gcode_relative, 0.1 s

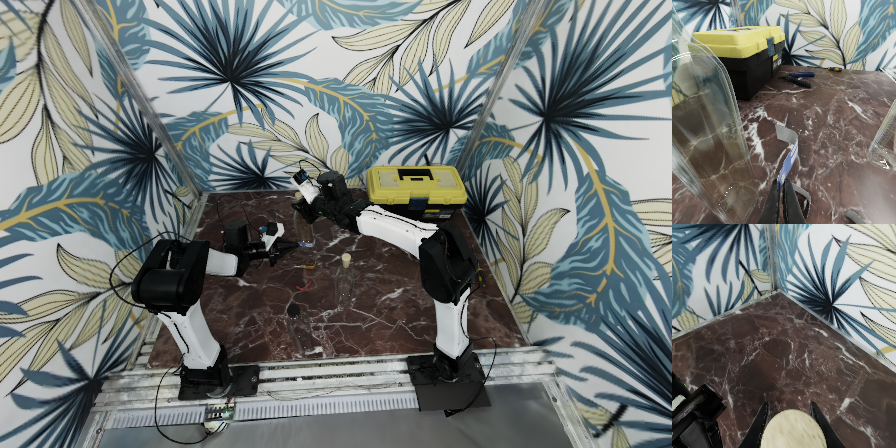R 442 91 231, 56 72 -42, 79 -62 -1, 27. L 362 110 118, 24 -96 -17, -97 -24 0, 3. Camera -118 2 813, 63 -3 -78, -5 -100 0

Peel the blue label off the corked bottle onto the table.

T1 G91 G1 X0.0 Y0.0 Z0.0 A0.0 B0.0 C0.0 S0.0
T2 G91 G1 X0.0 Y0.0 Z0.0 A0.0 B0.0 C0.0 S0.0
